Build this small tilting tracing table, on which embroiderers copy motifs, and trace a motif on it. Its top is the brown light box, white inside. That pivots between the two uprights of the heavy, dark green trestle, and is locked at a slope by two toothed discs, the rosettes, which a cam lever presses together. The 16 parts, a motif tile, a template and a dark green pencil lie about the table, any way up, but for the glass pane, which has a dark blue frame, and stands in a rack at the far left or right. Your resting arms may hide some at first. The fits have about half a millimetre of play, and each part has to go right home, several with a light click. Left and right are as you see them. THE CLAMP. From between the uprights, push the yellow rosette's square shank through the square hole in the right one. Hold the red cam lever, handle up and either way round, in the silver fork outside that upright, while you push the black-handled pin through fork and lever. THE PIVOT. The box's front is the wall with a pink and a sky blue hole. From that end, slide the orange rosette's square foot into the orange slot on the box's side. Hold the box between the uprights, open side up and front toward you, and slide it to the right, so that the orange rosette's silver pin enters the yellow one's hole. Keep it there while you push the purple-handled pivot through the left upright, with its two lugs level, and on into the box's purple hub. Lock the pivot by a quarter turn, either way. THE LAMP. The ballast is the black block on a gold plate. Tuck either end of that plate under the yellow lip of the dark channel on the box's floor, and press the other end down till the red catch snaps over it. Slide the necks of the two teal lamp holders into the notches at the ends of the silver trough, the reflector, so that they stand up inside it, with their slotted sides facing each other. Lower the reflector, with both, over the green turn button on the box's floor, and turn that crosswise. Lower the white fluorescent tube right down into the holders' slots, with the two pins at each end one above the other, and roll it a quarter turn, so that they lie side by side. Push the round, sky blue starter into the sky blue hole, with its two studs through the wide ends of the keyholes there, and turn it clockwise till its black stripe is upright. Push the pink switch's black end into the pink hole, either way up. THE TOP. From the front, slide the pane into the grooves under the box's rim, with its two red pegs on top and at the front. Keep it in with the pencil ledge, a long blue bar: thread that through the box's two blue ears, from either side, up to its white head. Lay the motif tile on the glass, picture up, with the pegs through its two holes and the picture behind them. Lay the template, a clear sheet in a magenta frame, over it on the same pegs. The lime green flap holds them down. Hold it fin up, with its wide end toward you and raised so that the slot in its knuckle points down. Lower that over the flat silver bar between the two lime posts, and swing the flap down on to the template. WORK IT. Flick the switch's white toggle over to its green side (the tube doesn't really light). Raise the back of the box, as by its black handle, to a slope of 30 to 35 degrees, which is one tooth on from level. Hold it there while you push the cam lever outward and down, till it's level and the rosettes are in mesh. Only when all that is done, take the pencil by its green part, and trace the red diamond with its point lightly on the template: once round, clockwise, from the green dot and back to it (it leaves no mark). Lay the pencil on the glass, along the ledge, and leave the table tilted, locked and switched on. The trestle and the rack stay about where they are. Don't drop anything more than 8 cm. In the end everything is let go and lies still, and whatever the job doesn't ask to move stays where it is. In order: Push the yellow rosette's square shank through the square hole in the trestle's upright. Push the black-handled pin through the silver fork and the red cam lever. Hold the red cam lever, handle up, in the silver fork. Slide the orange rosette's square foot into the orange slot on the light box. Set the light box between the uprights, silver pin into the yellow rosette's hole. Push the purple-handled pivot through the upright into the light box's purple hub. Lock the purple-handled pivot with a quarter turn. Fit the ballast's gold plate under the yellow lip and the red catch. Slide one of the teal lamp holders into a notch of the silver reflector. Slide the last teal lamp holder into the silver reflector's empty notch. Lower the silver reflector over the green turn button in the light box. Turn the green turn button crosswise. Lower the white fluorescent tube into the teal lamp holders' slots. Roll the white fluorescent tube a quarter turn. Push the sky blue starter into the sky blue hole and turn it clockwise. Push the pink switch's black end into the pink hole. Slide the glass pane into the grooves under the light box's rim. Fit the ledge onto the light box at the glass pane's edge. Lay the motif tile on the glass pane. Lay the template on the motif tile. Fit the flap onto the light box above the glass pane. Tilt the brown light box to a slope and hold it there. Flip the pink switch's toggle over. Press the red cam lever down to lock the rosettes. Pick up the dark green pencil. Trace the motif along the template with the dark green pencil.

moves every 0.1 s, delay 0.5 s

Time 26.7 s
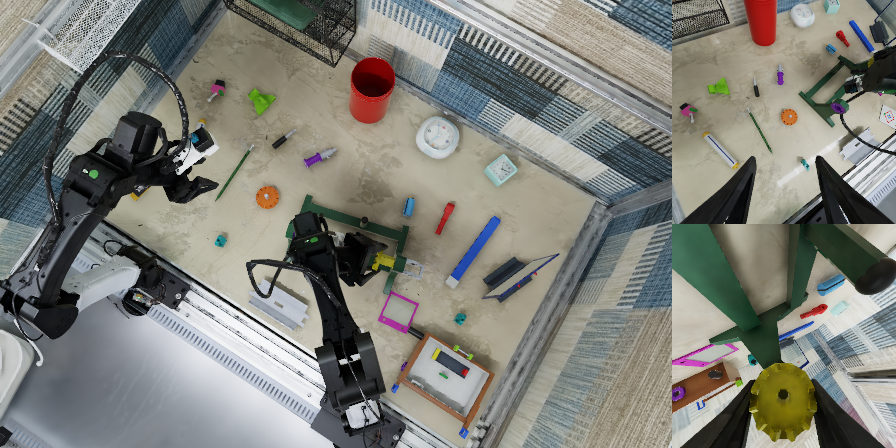C580 R526773278579560512526448581057 L433740319557580519547487413061

R495504503
R495504502
R495504501
R496503501
R497502501
R498501500
